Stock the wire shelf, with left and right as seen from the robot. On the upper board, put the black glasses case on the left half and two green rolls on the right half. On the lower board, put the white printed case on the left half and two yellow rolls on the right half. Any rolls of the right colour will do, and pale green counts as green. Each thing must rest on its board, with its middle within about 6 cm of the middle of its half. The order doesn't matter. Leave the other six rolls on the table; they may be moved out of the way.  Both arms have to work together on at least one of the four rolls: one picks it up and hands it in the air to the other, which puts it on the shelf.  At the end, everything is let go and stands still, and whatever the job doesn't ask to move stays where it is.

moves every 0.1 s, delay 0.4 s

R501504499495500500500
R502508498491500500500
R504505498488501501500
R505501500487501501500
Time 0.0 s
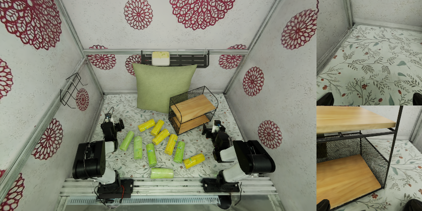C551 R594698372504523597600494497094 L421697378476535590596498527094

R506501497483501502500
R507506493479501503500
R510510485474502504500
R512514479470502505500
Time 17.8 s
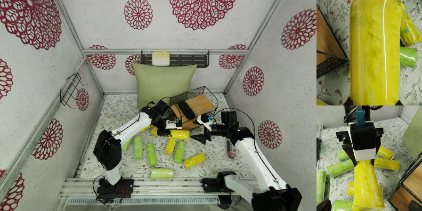C551 R547661340411540524526500596091 L522682344556582493488500401039

R493514499498496505500 L502500498
R494518497495496504500 L501502499
R495519497494496503500 L500503500
R495518496494496502500 L500503500
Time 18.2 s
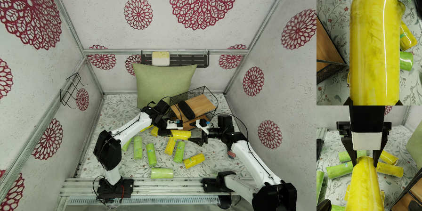C551 R545667340408533522522496598091 L524679342560580490484500401039

R495517495494497502500 L500503501
R495518495494497502500 L500503501
R495518495494497502500 L500502501
R496516495493497502500
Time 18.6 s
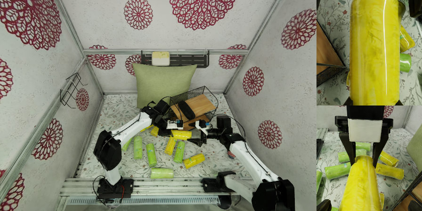C551 R545670340407531521520496598091 L524679342560579489483499401039

R496513495493497502488
R496511495493497502488
R496510495493497502494
R496511494493498502500
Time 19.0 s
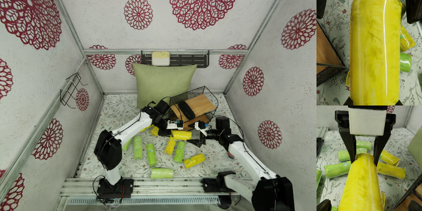C551 R545673340407531520520496598091 L524680342560579489483499401039

R497511494493498501500
R497510494493498501500
R497508495494498501488
R498506496495499501488
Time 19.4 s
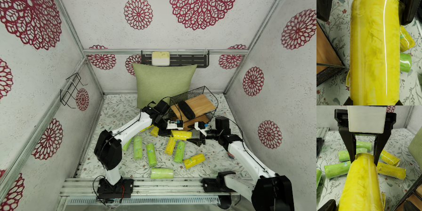C551 R544673341407530520519496598079 L524680342560579489483499401039

R499504497497499501493
hold
hold
hold
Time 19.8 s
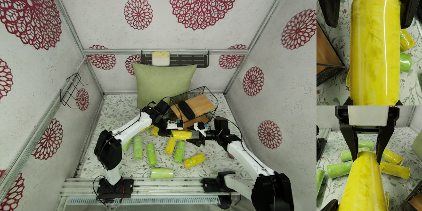C551 R544675339406530517518501598068 L524680342560579489483499401039

R500499501501500500460
R500500501501500500460
R500500501501500500460
R500499501500500500462
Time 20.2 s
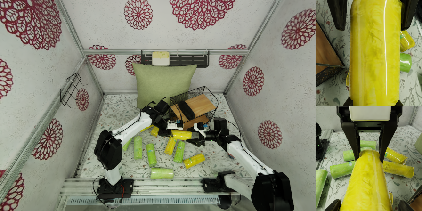C551 R543675339406530516517502598068 L524680342560579489483499401039

R500499501500500500462
R500499501500500500462
R501499501
R501499500
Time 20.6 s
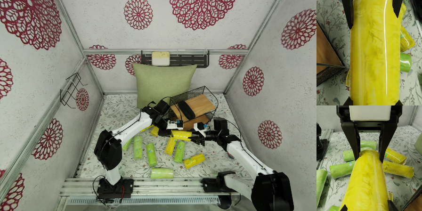C551 R543675339406530516517502598039 L524680342560579489483499401039

R500499500
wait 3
L500500500500500500540
L500500500500500500540
L500500500500500500540
R500498501 L499500499499500501516
R500498502 L498501498499500501511
R500498502 L498501498
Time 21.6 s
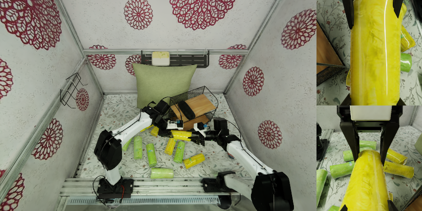C551 R543676339406530515517503599039 L525680343560579489483500401076

R500498502 L498501498
R500498502 L498501498
R500498502 L498501498
R500498502 L499501499
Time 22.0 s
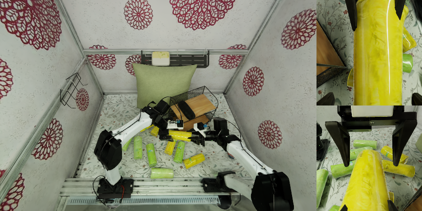C551 R543676339406530515517503598039 L525680343560579489483500401091

R500498501 L499500499
hold
hold
L488495501
L475491502500499501500
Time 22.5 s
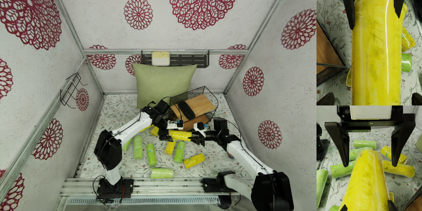C551 R543676339406530515517503598039 L524680342560580489483499401091

R509494497500502499490 L463492505501497501500
R518488494500503499490 L455491509502495500500
R520487492 L460493506502496499500
R525498489500503500490 L462501508501495500500
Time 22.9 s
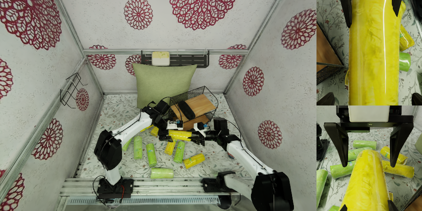C551 R543675339406530516517502599040 L523680342558580488483497402091

R529512486499504501490 L463509511500493501500
R532519486498505501490 L462512513500491501500
R532524487499506502490 L465513517501489501500
R530528489498506502490 L469512522503488501500
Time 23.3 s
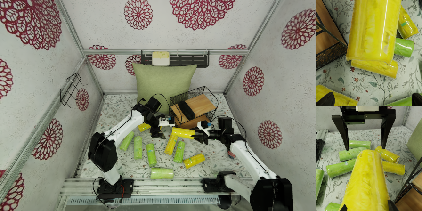C551 R549671340407530522523499597040 L510678347559581494490500400091

R530532492498507503490 L472514527504487501500
R518524491498503503490 L479510521504490501500
R516521496498504504490 L479512521503489502500
R517520503499506505490 L478515522502488502500
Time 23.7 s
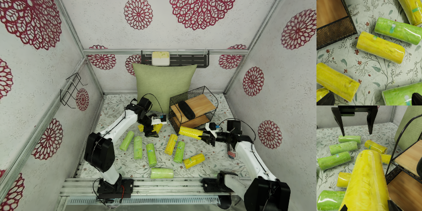C551 R563676341412532534535496594039 L499683352557582498502497400091

R523525509498510505490 L472520526501486503500
R517520506499508505490 L477519522500488503500
R513515509500508504490 L476522524499487503500
R512513514500508505490 L474525525499486503500
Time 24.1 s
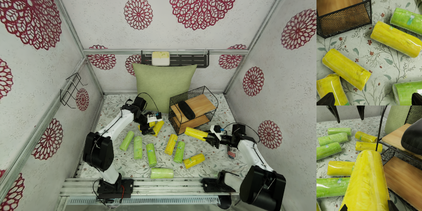C551 R571683343415532542543497590040 L493685358556583507512500401091

R513515517499510506490 L470528528498484503500
R514514521499511506490 L470534527498483504500
R513512524500512505490 L472538524498483504500
R511508520501509503490 L479533517498487503500
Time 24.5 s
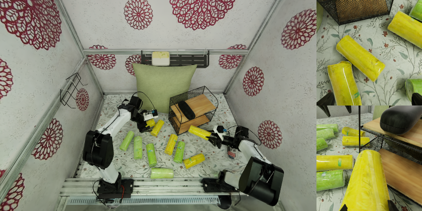C551 R578688348420531551552495585040 L486689365553584514524501403091

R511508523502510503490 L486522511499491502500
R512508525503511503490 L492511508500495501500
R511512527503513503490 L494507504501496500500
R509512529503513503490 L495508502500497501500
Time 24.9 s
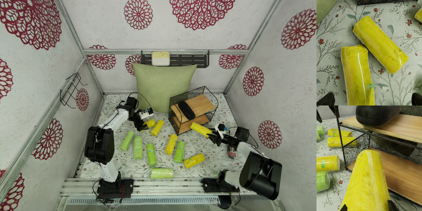C551 R582692355424527559561497579040 L478699372548586518538499407091

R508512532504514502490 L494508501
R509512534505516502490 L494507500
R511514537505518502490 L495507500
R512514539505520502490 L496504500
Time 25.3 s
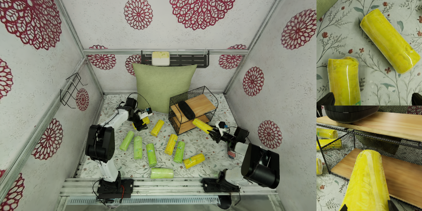C551 R585695363430524567569498572040 L478700374547586521540500408091

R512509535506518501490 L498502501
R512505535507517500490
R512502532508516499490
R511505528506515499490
